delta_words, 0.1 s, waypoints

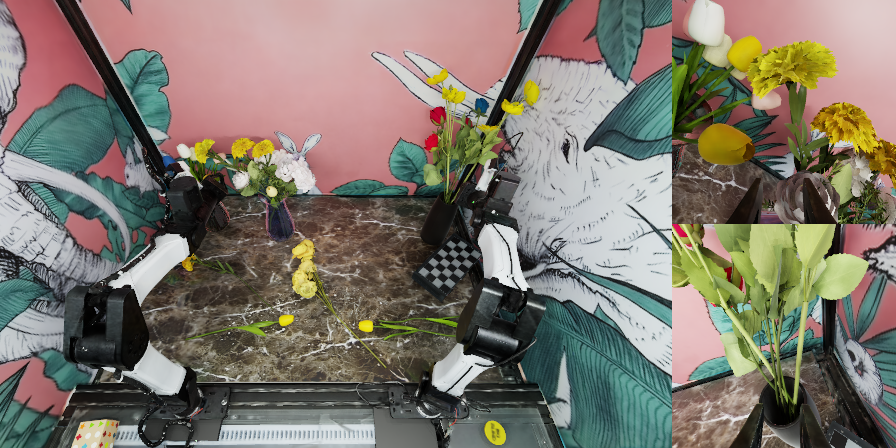R 396 586 620, 8 39 92, 94 28 -20, 25. L -336 576 632, 0 17 99, 74 -66 11, 28. Camera 882, 1 77 63, 100 -2 0

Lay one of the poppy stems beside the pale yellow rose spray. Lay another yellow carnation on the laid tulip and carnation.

R right 16 up 30 away 7 tipaway 5 cw 3 tipright 2 close 1 L left 1 up 3 near 2 ccw 1 open 1
